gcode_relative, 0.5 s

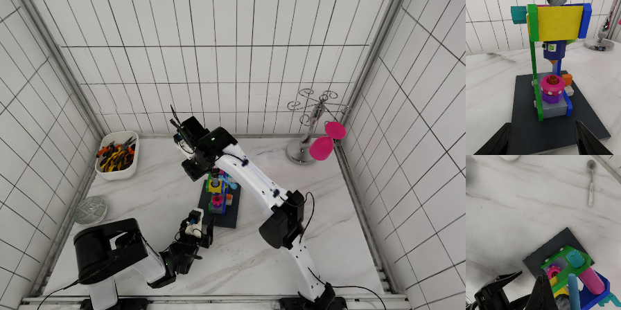R 369 61 238, 33 33 -88, 70 -71 0, 0. L 271 41 85, 93 -29 -21, -30 -95 0, 62. Camera -126 -65 893, 65 0 -76, 0 -100 -1

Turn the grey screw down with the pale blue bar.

T1 G91 G1 X12.8 Y-7.4 Z1.1 A0.5 B-0.5 C-1.9 S0.0
T2 G91 G1 X0.0 Y0.0 Z0.0 A0.0 B0.0 C0.0 S63.6
